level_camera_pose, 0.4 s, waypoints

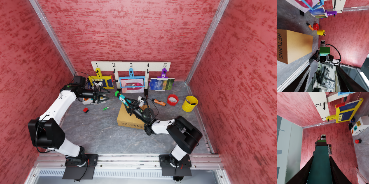R -82 622 431, -76 -20 61, -29 95 -5, 33. L -197 591 452, 95 29 11, 28 -96 7, 64. Camera 881, 0 77 63, 100 0 0
R479656358424480561471595495033 L451648363595529511528404507064

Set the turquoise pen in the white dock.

R479656358424480561471595495000 L469653366595529514528404506065
